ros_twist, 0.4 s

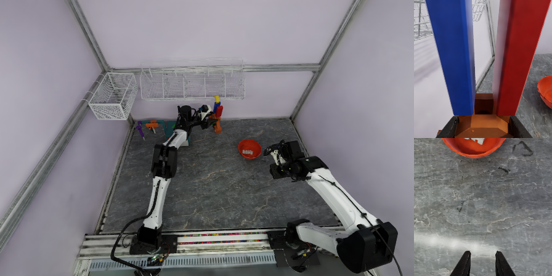R 262 -259 145, 40 7 -91, 18 -98 0, 23. L 614 10 174, 35 -93 -9, -93 -33 -19, 50. Camera -106 77 873, 63 -2 -78, -3 -100 0

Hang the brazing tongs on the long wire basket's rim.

right_twist: {linear: {x: 0.000, y: 0.000, z: 0.000}, angular: {x: 0.00, y: 0.00, z: 0.00}}
right_gripper: {position: 0.023}
left_twist: {linear: {x: 0.001, y: 0.000, z: 0.003}, angular: {x: 0.00, y: 0.00, z: 0.00}}
left_gripper: {position: 0.027}
